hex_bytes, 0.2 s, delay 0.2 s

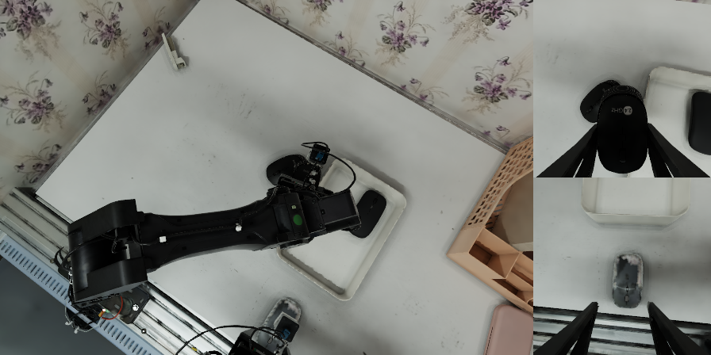R 4 733 -118, 22 88 42, 86 3 -50, 64. L 78 732 184, 15 80 57, 95 5 -32, 57. Camera 809, 0 96 27, 100 0 0

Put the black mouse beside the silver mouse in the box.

8008008007FE7F58024B681285C81D7BF7FD84D7AD
